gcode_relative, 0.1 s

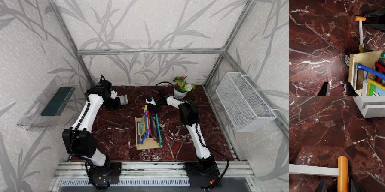R 463 30 20, -8 87 -49, 100 9 1, 34. L 330 227 216, 22 -32 -92, 8 -93 35, 23. Camera -119 46 888, 64 1 -77, 0 -100 -1

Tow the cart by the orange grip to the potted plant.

T1 G91 G1 X-0.1 Y0.4 Z-0.2 A0.0 B0.0 C0.0 S30.2
T2 G91 G1 X0.0 Y0.0 Z0.0 A0.0 B0.0 C0.0 S23.9
